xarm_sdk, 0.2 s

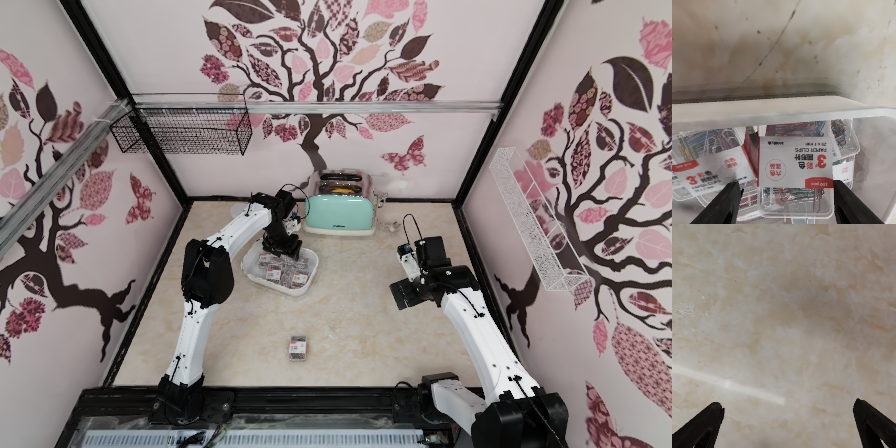R 252 -270 170, 40 5 -92, 34 -94 9, 93. L 424 100 78, -4 -13 -99, -36 -92 14, 62. Camera -117 -63 890, 64 0 -77, 0 -100 0
right.set_servo_cartesian([252.3, -270.5, 169.8, 174.2, -22.9, 22.3])
right.set_gripper_position(843)
left.set_servo_cartesian([424.2, 100.3, 77.9, 172.2, -0.8, -21.3])
left.set_gripper_position(567)

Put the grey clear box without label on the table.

right.set_servo_cartesian([252.5, -270.5, 170.1, 174.2, -22.9, 22.3])
right.set_gripper_position(850)
left.set_servo_cartesian([416.8, 97.6, 79.7, 171.7, -0.1, -20.9])
left.set_gripper_position(568)
